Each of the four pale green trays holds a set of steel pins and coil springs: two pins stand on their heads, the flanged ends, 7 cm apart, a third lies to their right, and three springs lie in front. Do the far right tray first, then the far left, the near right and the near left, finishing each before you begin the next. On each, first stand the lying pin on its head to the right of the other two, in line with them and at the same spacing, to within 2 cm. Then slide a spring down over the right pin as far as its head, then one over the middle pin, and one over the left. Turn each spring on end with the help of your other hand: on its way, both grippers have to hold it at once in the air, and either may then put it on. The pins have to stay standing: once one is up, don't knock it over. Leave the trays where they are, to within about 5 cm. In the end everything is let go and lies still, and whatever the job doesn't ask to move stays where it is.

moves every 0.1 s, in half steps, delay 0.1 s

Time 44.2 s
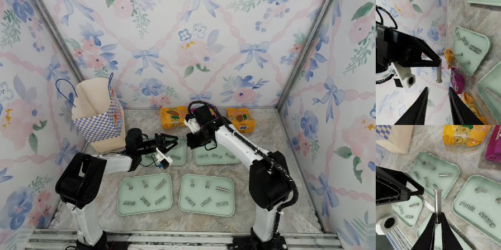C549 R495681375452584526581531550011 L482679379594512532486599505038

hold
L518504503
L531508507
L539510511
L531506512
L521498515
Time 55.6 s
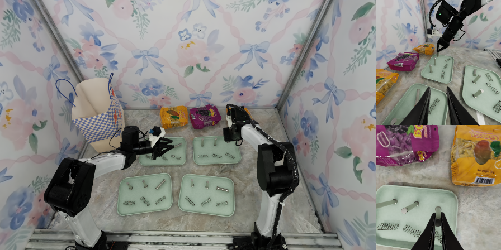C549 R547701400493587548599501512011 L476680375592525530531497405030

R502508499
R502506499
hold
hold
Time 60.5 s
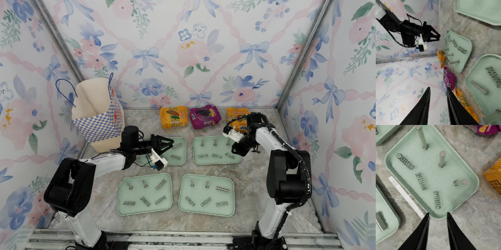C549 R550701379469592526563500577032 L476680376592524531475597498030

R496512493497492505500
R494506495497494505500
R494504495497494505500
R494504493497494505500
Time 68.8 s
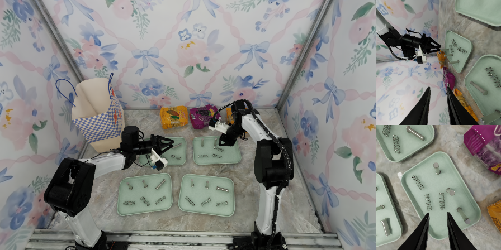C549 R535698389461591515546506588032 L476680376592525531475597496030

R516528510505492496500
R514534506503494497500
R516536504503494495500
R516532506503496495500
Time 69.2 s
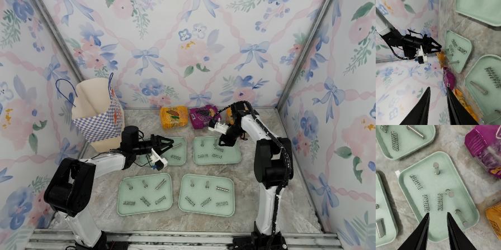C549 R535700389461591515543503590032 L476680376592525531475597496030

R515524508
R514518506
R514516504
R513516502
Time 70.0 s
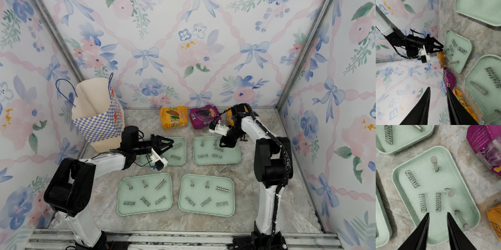C549 R536703390463591516542501591032 L476680376592525531475597496030

hold
hold
hold
R500520500499498502500
R500536500
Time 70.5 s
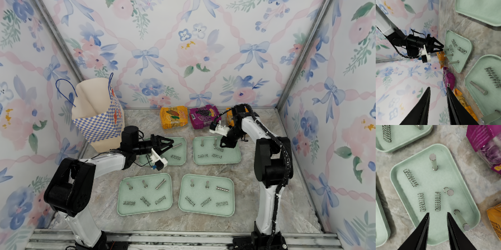C549 R537703390463591516542501591032 L476680376592525531475597496030

R499546498
R499534498
R497524503
R498516507
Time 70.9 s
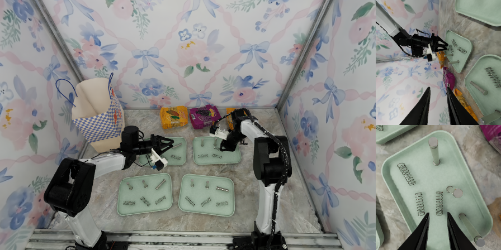C549 R537710389463592514541503591032 L476680376592525531475597496030

R498518507
R497520505
R497518503
R497518503
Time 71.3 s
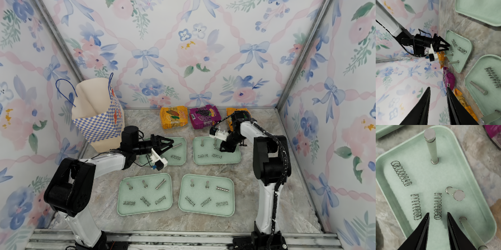C549 R537713389463592515541502591032 L476680376592525531475597496030

R496516501
R496514501
R496508501
R496502501
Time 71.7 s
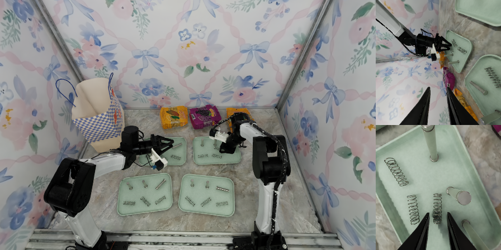C549 R537716389463592515541502591032 L476680376592525531475597496030

hold
hold
hold
R498500499499500504467
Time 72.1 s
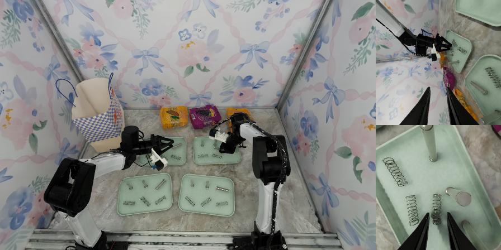C549 R537716390463592515541501591032 L476680376592525531475597496030

R498500499499500504467
R498500501501500502484
R498500499501500502485
R498500499500500500485
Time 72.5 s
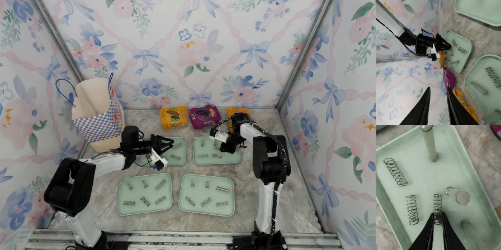C549 R537716390462591515541502591015 L476680376592525531475597496030

R498474499
R498448499
R498418499499504502490
R496392501499510504490
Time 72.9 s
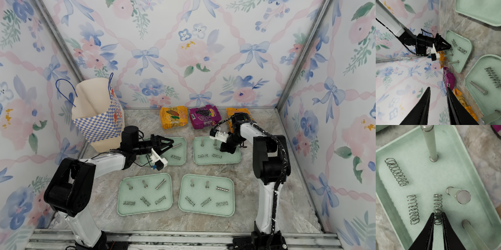C549 R537715389462591514541503591015 L476680376592525531475597496030

R493376504500512506490
R477372494499520511490
R462374484497526511490
R453384476493530512490
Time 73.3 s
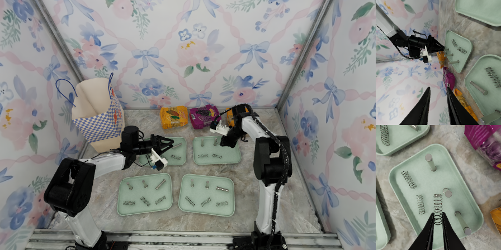C549 R536703390460591515546506588015 L476680376592525531475597496030

R431402473494530514490
R417416473496530514490
R414428470496532514490
R411438468494534514490
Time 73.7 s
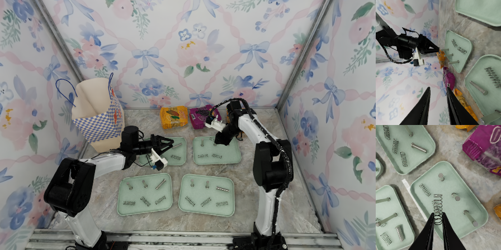C549 R527693386458589515556513582015 L476680376592525531475597496030

R414444471496536516490
R418446477498536515490
R418446479498538515490 L509502503501500496506
R418442483500538515490 L519502509504500493506
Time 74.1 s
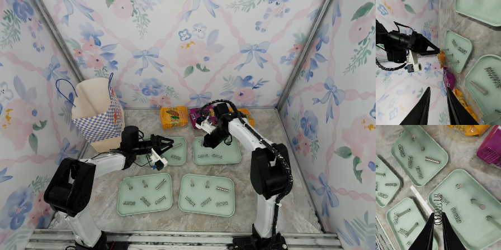C549 R513690380454588515566522572015 L476680376592525531475597497031

R421442486502538512490 L527504513505500488500
R425444487500542515490 L541514517502500487506
R434446490500544515490 L548520519502500485506
R456450499503540511490 L541516519500498487500
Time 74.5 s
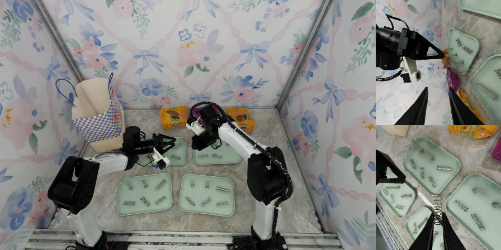C549 R499687375452586517574529561015 L480680377593519531480598500039

R478454509507530508490 L540504521502496487500
R494456514510520505490 L539500524505496488500
R502460514511514503490 L535502521503496489500
R502460512513510502490 L530508518500498494500
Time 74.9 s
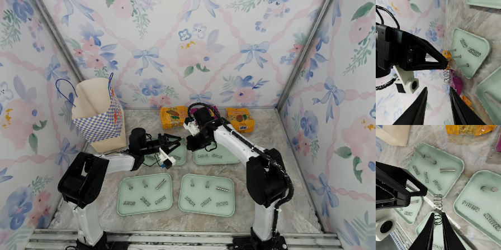C549 R495686374452585519579534551015 L486680379594514531485599502041

R502460512515508502490 L525510515
R502460512515506502490 L526508517
R501464510513504502490 L523514514
R498476507509502502490 L522518512495498497500
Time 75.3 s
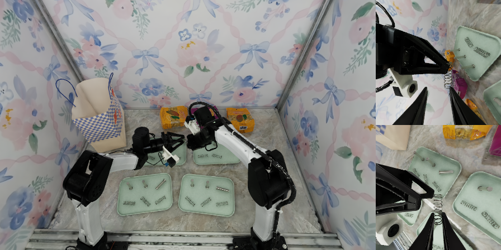C549 R495683375452585523581532549015 L489679381594511532487599504041

R495490504 L522520510494498500500
R496500501 L522518510494498500500
L517516509
L513520509494498500500
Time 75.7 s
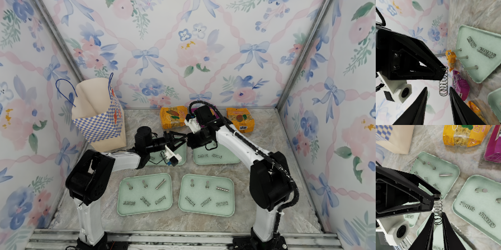C549 R495681375452584526581531550016 L491678382594510532487599505041

L508526506492498500500
L508526506492498500500
L507524504492498500500
L507524504492500500500
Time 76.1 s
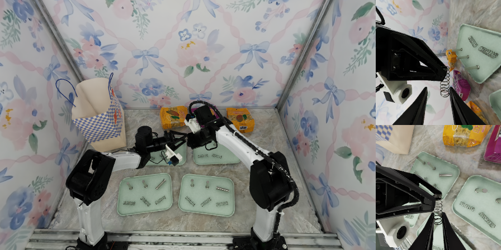C549 R495681375452584526581531550016 L492678383594510533487599505041

L507520502494500500500
L505510503
hold
L501496502
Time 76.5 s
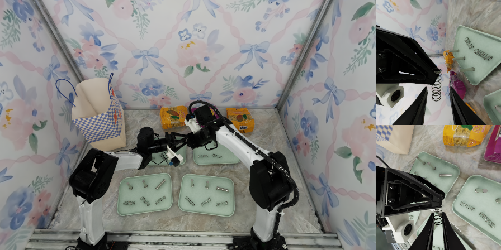C549 R495681375452584526581531550016 L493682383594512532487599501041

L500496500
hold
hold
hold
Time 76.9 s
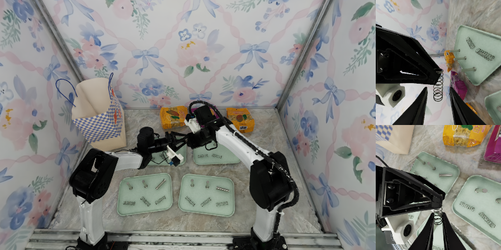C549 R495681375452584526581531550016 L493681383594511532488599502041

hold
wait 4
L500502500500500500460
L500502500500500500460
L500502500500500500482
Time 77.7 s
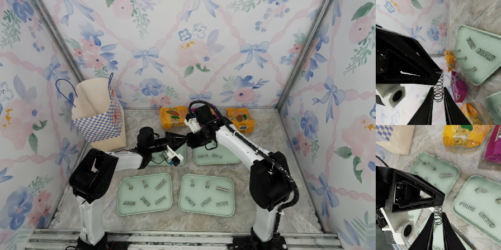C549 R495681375452583526581531550016 L493681383594511532488599502018

L498504501498500501484
L498504501498500501484
L500502500498500501484
R500500500500500500517 L500502500
R500500500500500500517
R500500500500500500515
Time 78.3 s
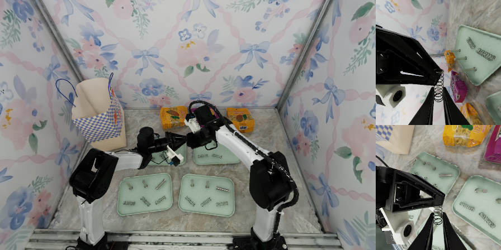C549 R495681375452583526581531550024 L493681383594511532488599502016

hold
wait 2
R501492504 L500502500463496488490
R502482506 L498502501426492476490
R502474512 L500502500395490465490
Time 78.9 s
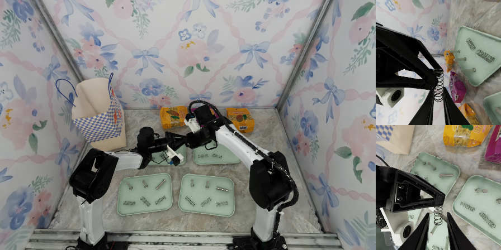C549 R495680376451583526581531550032 L493681383594511532490599494016

R503470516 L500500500379488459490
R502478520 L500500500372486457490
R502488520 L498500501377486458490
R504498513 L500498500404490466490
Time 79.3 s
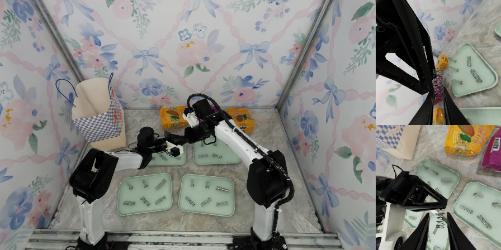C549 R493675379450582528580531551032 L493681383594512532510581443016

R506504513 L500498500411490468490
R506504513 L500498500418492470490
R505502515 L500498500418492470490
R505504511 L500498500439494479490
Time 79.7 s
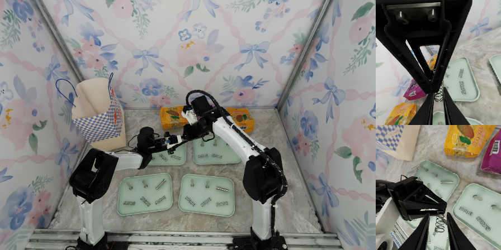C549 R492674382451583527580532550032 L493681382594511532524546414016

R505506511 L500498500427492474490
R504506513 L500498500409490469490
R504504513 L500498500425492474490
R507506508 L500496500451494483490
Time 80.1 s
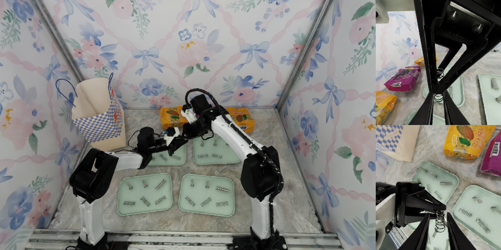C549 R491675383451583526581532550032 L493681382594511532531508405016

R508504506 L500496500476498490490
R507504504 L500494500490498495490
R507504504 L500494500
R507504504 L500494500
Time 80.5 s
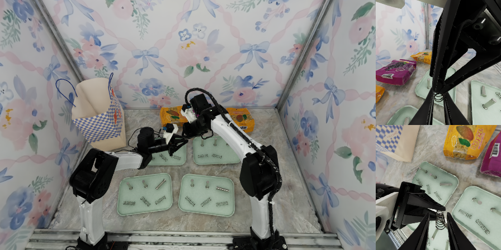C549 R491675384451583526581532550032 L493682382594512532533490406016

R507504504 L500494500
R507504502 L500494500
R504502501 L500494500
L500494500
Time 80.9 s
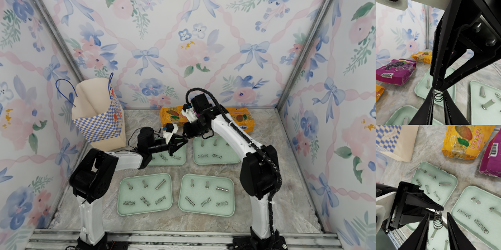C549 R492675385451583526581531550032 L493682382594512532533489406016

L500494500
L500496500
L500496500
hold
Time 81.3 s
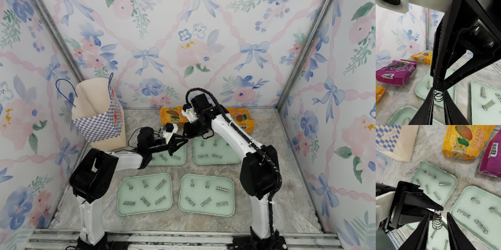C549 R492675385451583526581531550032 L493681382594511532533490406017

hold
hold
R500500500500500500467
R500500500500500500467
R500500500500500500484
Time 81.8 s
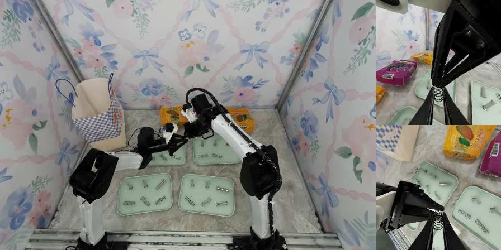C549 R492675384451583526580532551016 L493681383594511532533490406017

R502500501499502498484
R501500502499502498484
L496498499500500500515
L493498498500500500515
L474498491500500500513
L454496485
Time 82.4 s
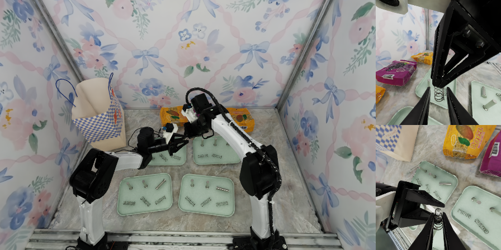C549 R492675384451584525580532550016 L493681382594511532533490406030

R523504508498514501490 L432490475503502510500
R546508513495526504490 L415474475509504516500
R570512519493532504490 L428470476510506520500
R588508522493534504490 L446484474504506522500
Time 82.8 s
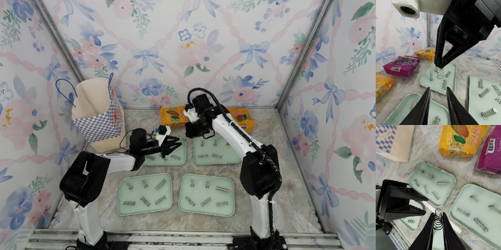C549 R495678385453585525584533544016 L483681380593515534535494407030

R585490520498530507490 L462508472498508521500
R581478520502528508490 L475522474493506517500
R580480516503526510490 L485518479491506511500
R578484516502526508490 L489510484491504505500
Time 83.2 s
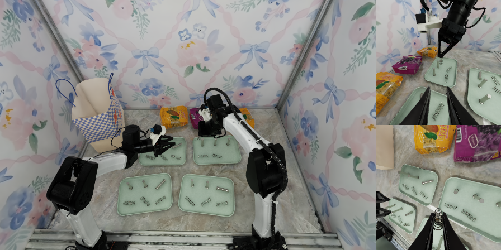C549 R510682390458586528590534527016 L478679378592522533534500406030

R580490516500526508490 L492502488492504502500
R580490516500526508490 L493496490
R577490512499524511490 L493494492
R577488512499524511490 L496492493
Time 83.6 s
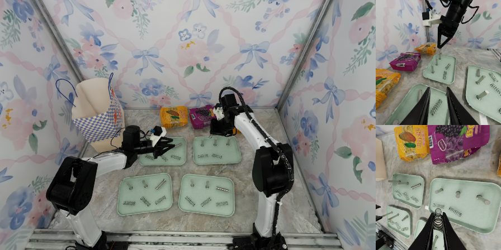C549 R525684393462587532593536512016 L477681377592525531533499406030

R575488513499524511490 L499492496
R574492511498524509490 L501496498
R574498511497524509490
R575502513497524509490
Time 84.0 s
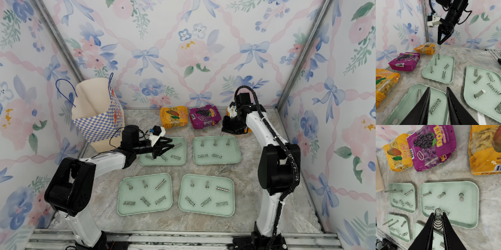C549 R539684397466587536593538498016 L477680376592525530532498405030

R574506515495524510490
R565522514494524508490
R550530514494520508490
R539532511494518508490
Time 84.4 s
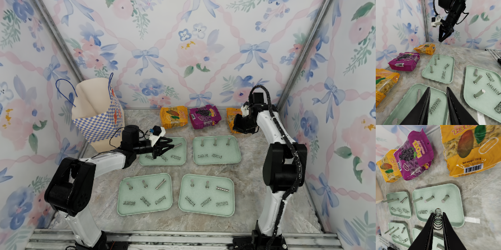C549 R553685399469587539591539484016 L477680376592525530532497405030

R530532510496516507490
R521526508498512507490
R510526505498512507490
R498530501497512505490
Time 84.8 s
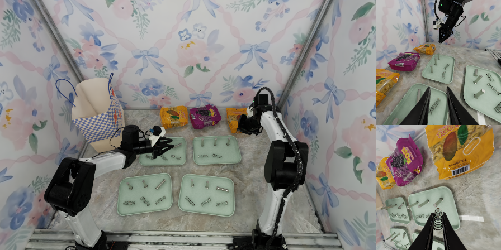C549 R558689401471587539588540476016 L477680376592525530532497405030

R493534498495512506490
R495534497495512506490
R498530501497512503490
R496530499497512503490
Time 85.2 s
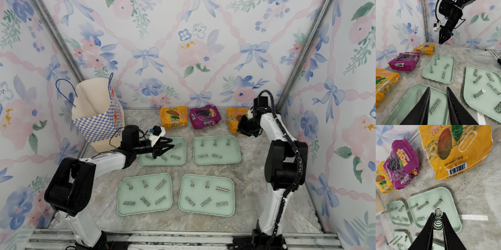C549 R558692401471587540586542470016 L477680376592525530532497405030

R496532499496512501490
R493526498496508501490
R493520498
R491516497
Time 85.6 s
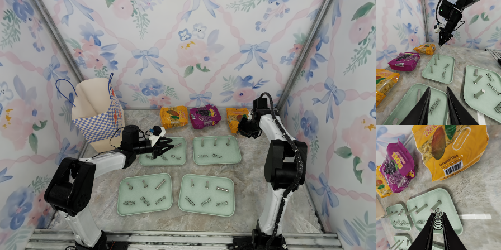C549 R559694401473588540584542465016 L477680376592525530532497405030

R491516497
R490516495
R490516495
R490512495
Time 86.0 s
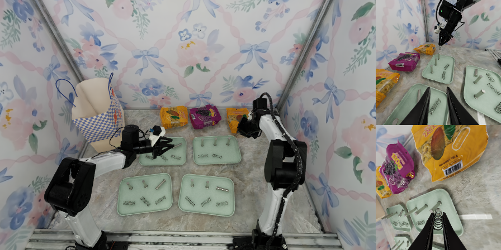C549 R559695401473588540583542464016 L477680376592525530532498405030

R496506499
hold
hold
hold
